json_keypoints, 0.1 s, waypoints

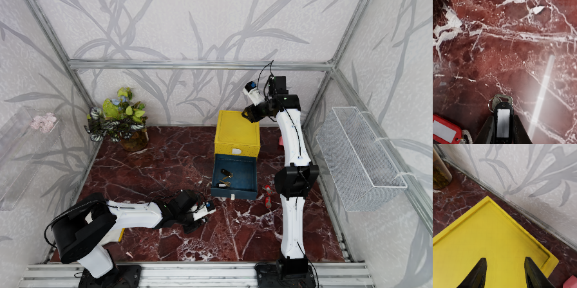R 564 -196 282, 56 48 -68, 64 -77 -2, 45. L 198 2 17, 17 -50 -85, -94 -34 1, 21. Camera -108 -49 898, 63 -1 -78, 0 -100 1
{"right": {"points": [497.2, -253.6, 363.3, 543.8, -171.0, 282.9, 585.0, -221.1, 281.5]}, "left": {"points": [177.5, 62.2, 118.8, 178.0, -5.1, 17.3, 217.1, 8.9, 16.7]}}

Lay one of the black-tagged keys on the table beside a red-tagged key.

{"right": {"points": [496.6, -253.0, 363.2, 543.1, -170.0, 283.0, 584.9, -221.1, 281.6]}, "left": {"points": [178.7, 59.1, 121.2, 183.5, -9.2, 20.9, 218.4, 3.8, 20.6]}}
